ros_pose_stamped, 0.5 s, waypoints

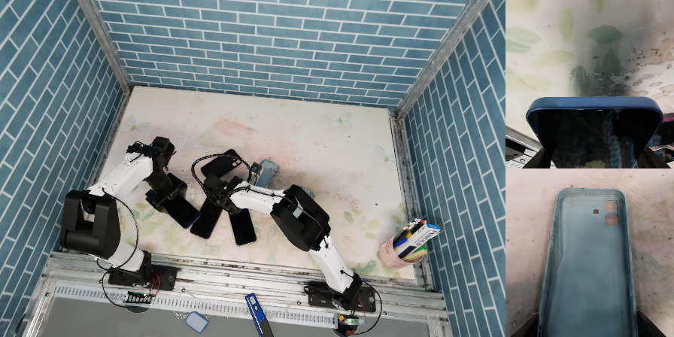R 330 -2 13, 63 -33 -70, -46 -89 0, 74. L 221 245 73, -14 -18 -97, 82 -58 -1, 71. Camera -128 -24 988, 48 3 -88, 10 -100 2
right_pose: {position: {x: 0.3299, y: -0.0023, z: 0.0134}, orientation: {x: 0.896, y: -0.220, z: 0.374, w: 0.091}}
right_gripper: {position: 0.0745}
left_pose: {position: {x: 0.2209, y: 0.2446, z: 0.0727}, orientation: {x: 0.882, y: 0.457, z: -0.105, w: 0.050}}
left_gripper: {position: 0.0712}

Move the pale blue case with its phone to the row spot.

right_pose: {position: {x: 0.3284, y: -0.0068, z: 0.0692}, orientation: {x: 0.900, y: -0.205, z: 0.381, w: 0.063}}
right_gripper: {position: 0.0635}
left_pose: {position: {x: 0.2211, y: 0.2445, z: 0.0727}, orientation: {x: 0.882, y: 0.457, z: -0.106, w: 0.049}}
left_gripper: {position: 0.0609}
